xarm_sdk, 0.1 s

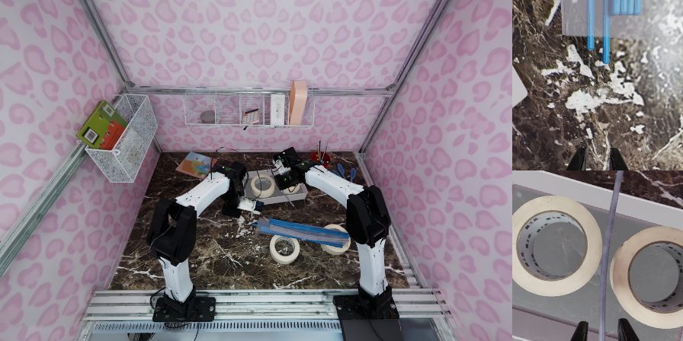R 465 -51 105, 44 21 -87, 43 -90 -1, 21. L 313 137 99, -3 -14 -99, -98 19 1, 18. Camera -104 70 871, 64 -1 -77, -1 -100 0
right.set_servo_cartesian([465.1, -51.0, 105.1, -179.6, -29.2, 25.1])
right.set_gripper_position(197)
left.set_servo_cartesian([312.9, 136.6, 98.9, 179.6, -8.4, -101.0])
left.set_gripper_position(164)

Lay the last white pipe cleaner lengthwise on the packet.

right.set_servo_cartesian([465.2, -51.6, 102.1, -179.5, -29.2, 25.0])
right.set_gripper_position(198)
left.set_servo_cartesian([312.9, 136.6, 99.0, 179.7, -8.4, -101.0])
left.set_gripper_position(168)
